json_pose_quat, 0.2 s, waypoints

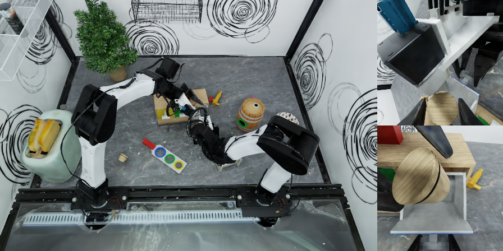R 291 -81 63, 86 12 -49, 14 -99 0, 32. L 325 -60 137, -9 -77 -63, -47 59 -65, 40. Camera -199 -8 881, 51 -2 -86, -2 -100 1
{"right": {"position": [0.291, -0.081, 0.063], "rotation": [0.034, -0.861, -0.062, -0.503], "gripper": 0.032}, "left": {"position": [0.325, -0.060, 0.137], "rotation": [0.143, 0.203, -0.881, 0.403], "gripper": 0.040}}

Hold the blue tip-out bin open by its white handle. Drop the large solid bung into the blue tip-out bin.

{"right": {"position": [0.291, -0.081, 0.064], "rotation": [0.035, -0.861, -0.062, -0.503], "gripper": 0.027}, "left": {"position": [0.321, -0.058, 0.137], "rotation": [0.150, 0.212, -0.881, 0.395], "gripper": 0.049}}
